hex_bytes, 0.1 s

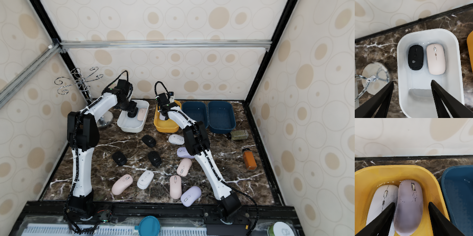R -33 803 767, 17 69 70, 98 -8 -16, 65. L -311 741 727, -9 87 49, 97 19 -16, 74. Camera 858, 0 75 66, 100 0 0

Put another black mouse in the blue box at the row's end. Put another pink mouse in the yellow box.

83577166C8FD7D673E14E6E387771A78C7F9863185
